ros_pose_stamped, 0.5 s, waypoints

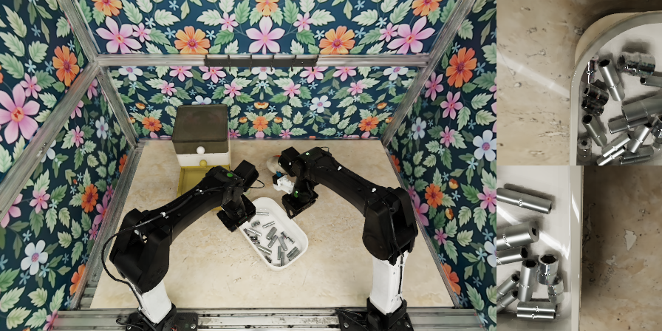R 308 -98 109, -11 6 -99, 60 -79 -11, 39. L 261 77 121, -1 -19 -98, 60 -79 14, 41. Camera -115 62 884, 63 -1 -78, -1 -100 0
right_pose: {position: {x: 0.3079, y: -0.0977, z: 0.1087}, orientation: {x: -0.946, y: -0.318, z: 0.040, w: 0.047}}
right_gripper: {position: 0.0392}
left_pose: {position: {x: 0.2609, y: 0.0771, z: 0.1210}, orientation: {x: 0.945, y: 0.314, z: -0.034, w: 0.087}}
left_gripper: {position: 0.0412}

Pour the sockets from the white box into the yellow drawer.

right_pose: {position: {x: 0.3146, y: -0.0935, z: 0.1122}, orientation: {x: -0.946, y: -0.319, z: 0.016, w: 0.058}}
right_gripper: {position: 0.0398}
left_pose: {position: {x: 0.2538, y: 0.0759, z: 0.1149}, orientation: {x: 0.945, y: 0.314, z: -0.054, w: 0.075}}
left_gripper: {position: 0.0401}
